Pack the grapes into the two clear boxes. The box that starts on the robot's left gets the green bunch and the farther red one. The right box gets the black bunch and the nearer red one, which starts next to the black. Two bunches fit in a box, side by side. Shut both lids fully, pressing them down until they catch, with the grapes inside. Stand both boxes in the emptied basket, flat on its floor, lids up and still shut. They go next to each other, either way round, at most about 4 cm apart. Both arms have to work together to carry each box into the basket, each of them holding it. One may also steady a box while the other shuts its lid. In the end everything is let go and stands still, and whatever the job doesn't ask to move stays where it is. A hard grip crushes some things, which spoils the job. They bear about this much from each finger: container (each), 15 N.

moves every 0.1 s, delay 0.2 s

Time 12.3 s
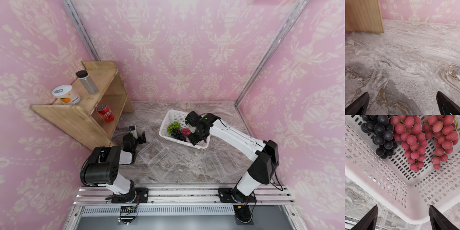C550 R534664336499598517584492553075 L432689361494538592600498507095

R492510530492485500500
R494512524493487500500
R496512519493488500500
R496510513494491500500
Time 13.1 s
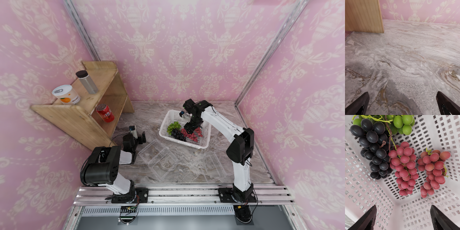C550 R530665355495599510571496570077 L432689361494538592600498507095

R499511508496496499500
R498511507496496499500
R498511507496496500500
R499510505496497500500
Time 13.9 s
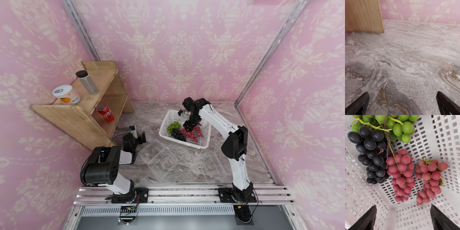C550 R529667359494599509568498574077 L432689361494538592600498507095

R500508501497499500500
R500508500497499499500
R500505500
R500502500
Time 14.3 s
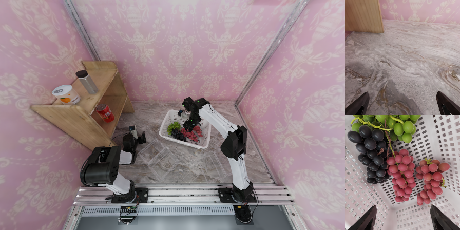C550 R529668359494600506567499574077 L432689361494538592600498507095

hold
hold
hold
hold
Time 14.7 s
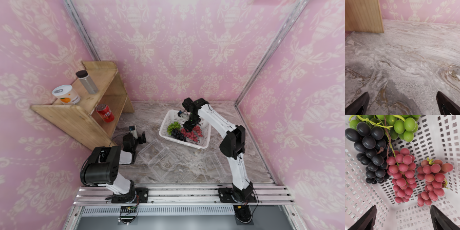C550 R529669359495600505567500575077 L432689361494538592600498507095

R501514500499499499500
R502529499497498498500
R502529499497498498500
R501535501497498498500
R499539504498497498500
R500546503497497497500
R500551502497497497500
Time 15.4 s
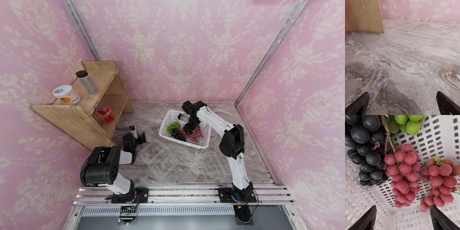C550 R530677358497600501565501576077 L432689361494538592600498507095

R500550502498498498500
R499545503
R498542504
R498529505502499501495
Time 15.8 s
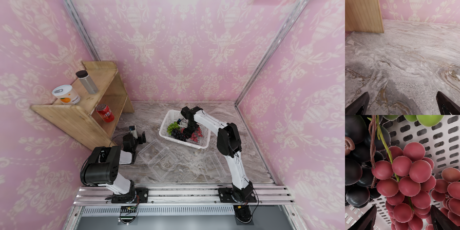C550 R531690357500600496563503577077 L432689361494538592600498507095

R498519504502500501495
R498515504502500501492
R497515503502499501492
R496515502501499501493
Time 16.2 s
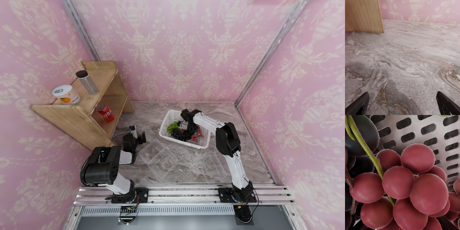C550 R531695358501600496563502577071 L432689361494538592600498507095

R495515501
R495515500
R495515500
R495514500
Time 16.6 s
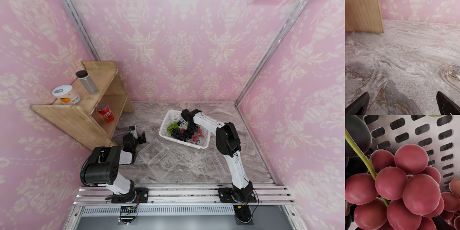C550 R532696358502600497563501577064 L432689361494538592600498507095

R495514500500499502495
R495514500500499502495
R494514499500499502492
R494514498499499502492
R495514498499499502492
R496514497499499501492
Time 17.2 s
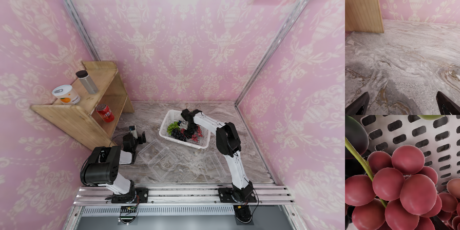C550 R532696359501600499563500577056 L432689361494538592600498507095

R497514497498500501493
R498514496498500500495
R499514496
R498514496
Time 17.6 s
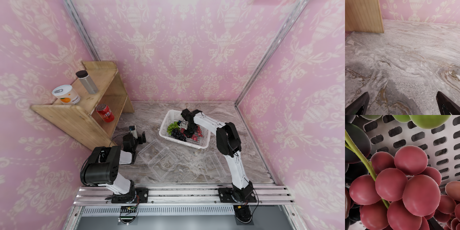C550 R531696360500600500563500577047 L432689361494538592600498507095

R499514496
R499514496
R499514496498500500495
R499514496498500500495
R499514496497500500492
R500514495497500499492
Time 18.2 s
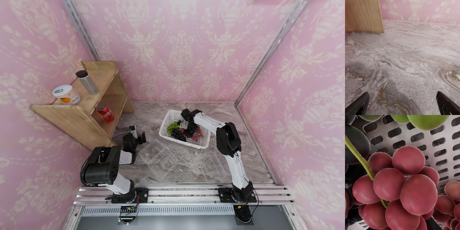C550 R531696360500600500563500577044 L432689361494538592600498507095

R500514495497500499492
R501514495497500499492
R500514494497500499492
R501514494496500499492
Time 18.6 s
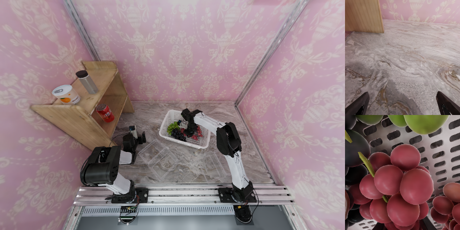C550 R531696360499600501563500577035 L432689361494538592600498507095

R501514493496500499492
R501514493496500499492
R501514492496500498493
R500514492496500498494
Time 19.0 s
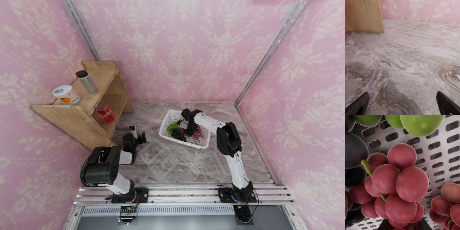C550 R531696361499600501563500577027 L432689361494538592600498507095

R500514492496500498495
R500514492496500498500
R500514492496500498506
R500514492495500498500
R500514492496500498500
R500514492496500498500
R500514492496500498500
R500513492495500498500
R500512492496500498500
R500511492496500498500
R500509492496500498500
R500494492496500499500
R500480492497500499500
R500457492499500500500
R500435494501500501500
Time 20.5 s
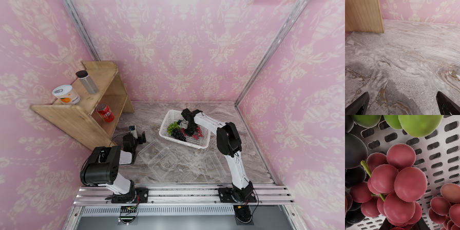C550 R531696361498600501564500577024 L432689361494538592600498507095

R503418491504501502500
R504430490504501502500
R509424483504503501500
R517424469504508501500
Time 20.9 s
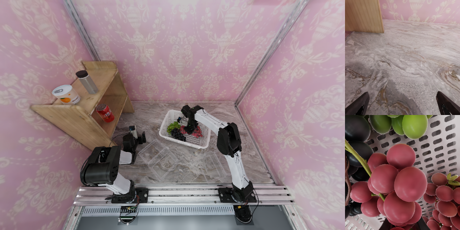C550 R530684360497600501563501577024 L432689361494538592600498507095

R515435473504508501500
R522434462504512500500
R526438454505515500500
R533441444505518500500
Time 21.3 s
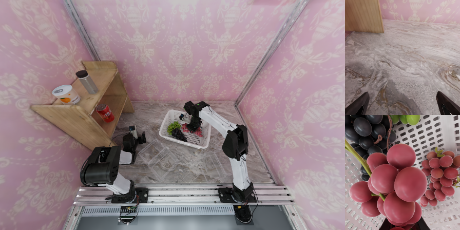C550 R533672355496600501567501574024 L432689361494538592600498507095

R526450457506514500500
R526448460509515502500
R528451458510517503500
R532456453510518503500
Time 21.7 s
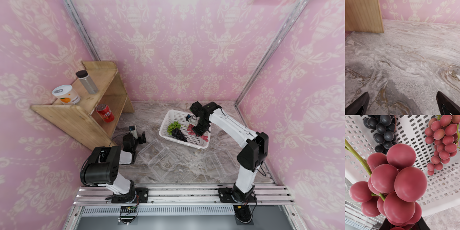C550 R540660342496600503576501565024 L432689361494538592600498507095

R531454456512518504500
R529457460513517504500
R522469472510513502500
R524483471508514501500
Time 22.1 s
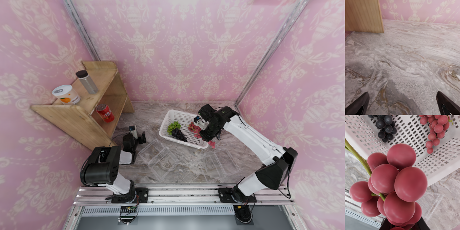C550 R547651329492599510584501554024 L432689361494538592600498507095

R526493469508515501500
R529496464509516502500
R525500469510514503500
R521508477511513503500
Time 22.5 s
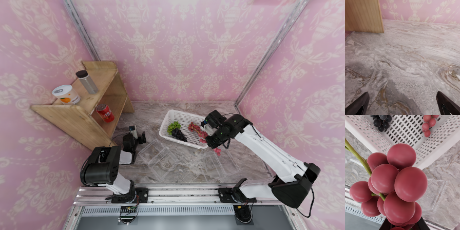C550 R552651318492599513590501544024 L432689361494538592600498507095

R519519482509513502500
R513511492508510502500
R511509495509510502500
R509508497510509503500
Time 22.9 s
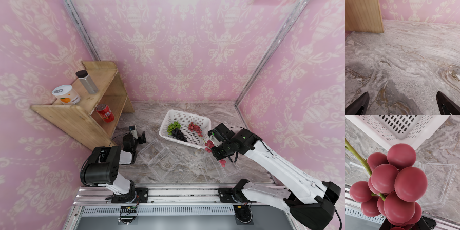C550 R559660307493599514594501535024 L432689361494538592600498507095

R511512493509508502500
R511509495509508501500
R507502500509507502500
R506500502509506501500
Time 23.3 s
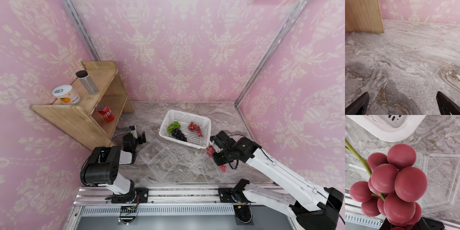C550 R562667303493599516596502529024 L432689361494538592600498507095

R506498502509505501500
R507497502509505501500
R507496502508505501500
R507495503508505501500
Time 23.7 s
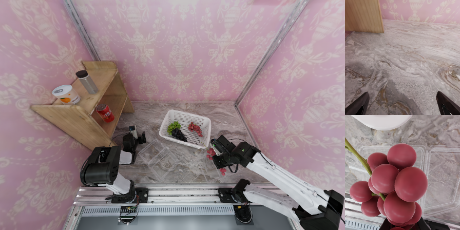C550 R562672301493598517596502527024 L432689361494538592600498507095

R506495503508504500500
R506495502508504500500
R506494503508504500500
R506491505508504501500
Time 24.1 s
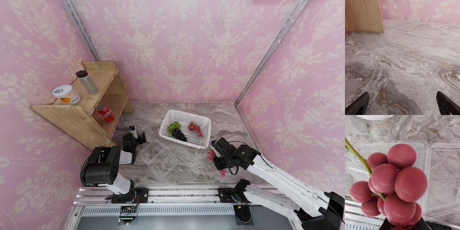C550 R563674301493598517597502525024 L432689361494538592600498507095

R505489506508503500500
R504488506508503500500
R505489506507503500500
R505489506507503500500
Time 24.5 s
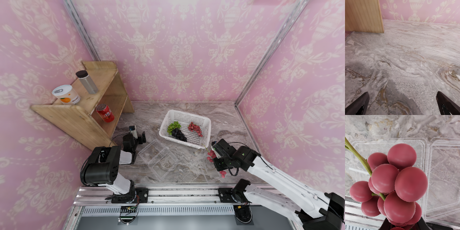C550 R563675300493598517597503525024 L432689361494538592600498507095

R504490505506503500500
R503492504504502500500
R502495502
R500496501
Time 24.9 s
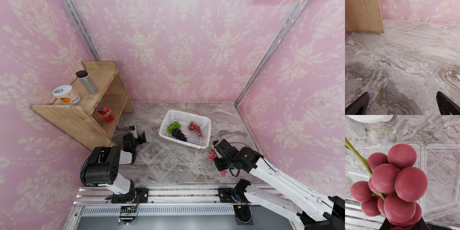C550 R564673301493597522597502523024 L432689361494538592600498507095

R500496501
R499497500
hold
hold
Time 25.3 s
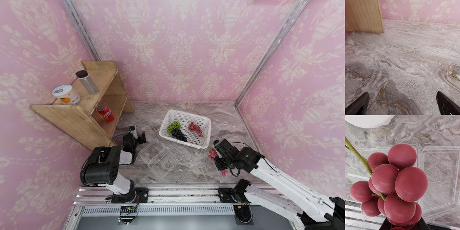C550 R564672302494597524598501522024 L432689361494538592600498507095

hold
hold
hold
R495509503505499502500 L503494497499501501500
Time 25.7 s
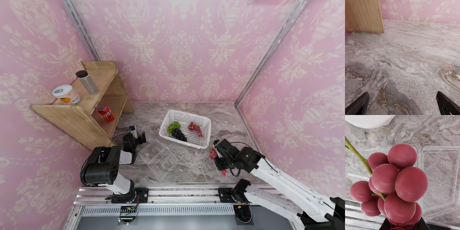C550 R565672301494597524598501522024 L432689361494538592600498507095

R491518507510498503500 L505487494498501502500
R491533508511498503500 L508483492497502503500
R493543509509500502500 L510484490496502504500
R493538511508501502500 L509493491494502504500
R492534511507501503500 L513499486491503505495
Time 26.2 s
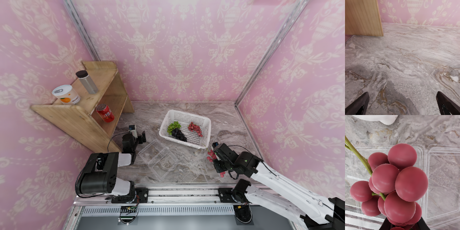C550 R564680301492595529597500525024 L434683359495537593600499506095

R492532511506501503500 L517500481489504507495
R495531508504501502500 L521498477488505509492
R496528506503501502500 L521498475487505510492
R497517501503500502500 L519502474486504510492
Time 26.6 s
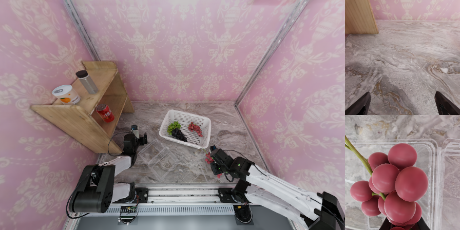C550 R563689302491594532597500525024 L439682354497543590600503502090

R499510496503500502500 L518505473485504511493
R499506495503500501514 L517506472485504511492
R500506496501501501513 L517505472486504511493
R501506497500502499518 L516502472487504510492
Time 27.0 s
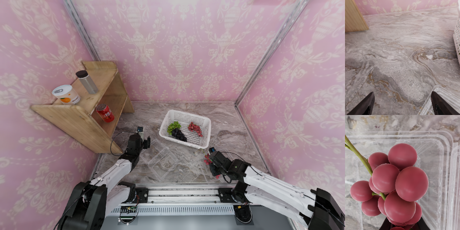C550 R562693301489593535597502526029 L448681346500553585599512492077

R501506498500502499511 L516501472487504510494
R501502498500501499514 L515500472487504509492
R501498498500501499509 L515500472487503509495
R501490499500501498510 L515500471488503509493
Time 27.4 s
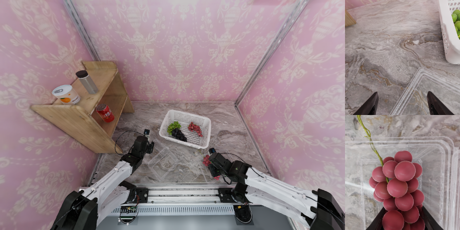C550 R561693301489593535597502525050 L456681338503562578596520481067

R501482499500500499506 L515499471488503509495
R501472501 L514498471488503508493
R503467500 L513497472489503508495
R499466505497498497500 L511498474490503508494
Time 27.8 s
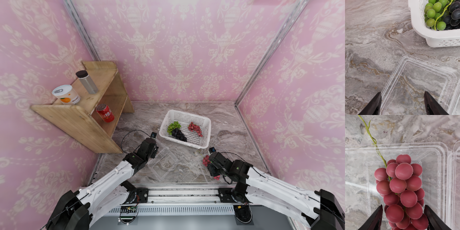C550 R560687301488592536597503525059 L464680330504571571592524470059

R495468509496495495500 L508501476490502508500
R492473511495493494500 L506501479491501507500
R486481515493490495506 L506500481492501507500
R481488518492488495506 L507498481492502506500
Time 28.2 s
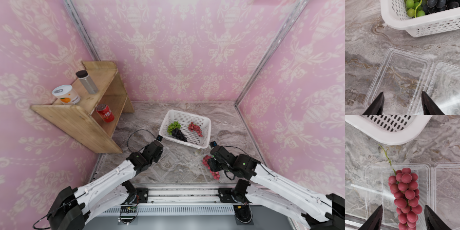C550 R557673306487592538596503526059 L469680322505577564589526462053

R477489522493487496500 L508498482492502506500
R473492524493486497505 L508497481493503506495
R472495526493485498505 L509498481492503506495
R472497527493485498500 L509498480492503505495
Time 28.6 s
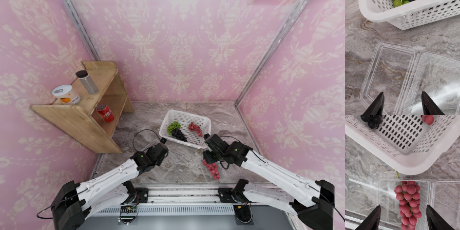C550 R551668313488594532594500533066 L473679318505581558586527456052

R471500527493484498505 L509498481492503505500
R471503527493484498505 L510498480492504505500
R471505527493484499500 L510499480492504505500
R472507527493484499500 L510499479492505505500
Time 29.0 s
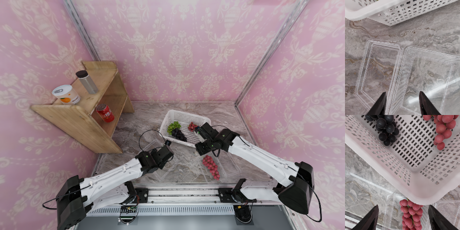C550 R541665323486595527590500544072 L478679313505585553582527449047

R471507527493484499500 L510499479491505504500
R471508527493484499500 L510498479491505504500
R471509527493485499506 L510498479491504504500
R473511526493485499506 L511498479491505505500
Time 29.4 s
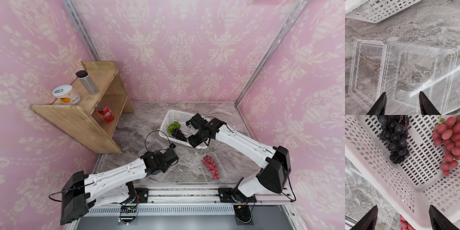C550 R531664334484596522583501556073 L483678307506588547577525442047

R474512525492485499500 L510499479492505505500
R475513524492485499500 L507499481492504505500
R478514521492486499500 L504499484493503504500
R482515516492487499500 L502499487494502504500
